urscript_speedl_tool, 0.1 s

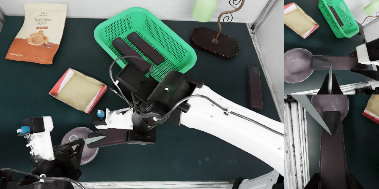R -1 557 180, -30 95 -1, -1 1 100, 47. L -125 513 132, 36 56 74, 83 -55 1, 4. Camera 728, 4 88 47, 100 -5 0

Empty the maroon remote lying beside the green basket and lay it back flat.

speedl(in_tool([0.000, 0.000, 0.000, 0.00, 0.00, 0.00]), a=5) # right
rq_move(253) # right
speedl(in_tool([-0.014, 0.005, 0.012, 0.00, 0.00, 0.00]), a=5) # left
rq_move(255) # left
